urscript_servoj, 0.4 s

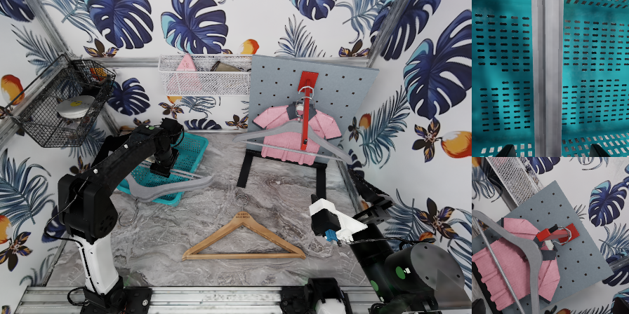R joints 2 22 61 -38 -13 -56, 165 -263 423, 97 25 2, 12 -55 83, 93. L joints -19 116 105 -69 -15 -93, 423 206 136, 25 20 -95, 95 -26 19, 53. Camera -55 -61 798, 63 0 -78, 0 -100 0
servoj([0.0296, 0.3760, 1.0689, -0.6615, -0.2236, -0.9775]) # right
rq_move(0) # right
servoj([-0.3387, 2.0289, 1.8408, -1.1990, -0.2683, -1.6319]) # left
rq_move(111) # left

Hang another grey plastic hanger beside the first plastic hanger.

servoj([-0.3366, 2.0312, 1.8413, -1.1941, -0.2605, -1.6230]) # left
rq_move(108) # left
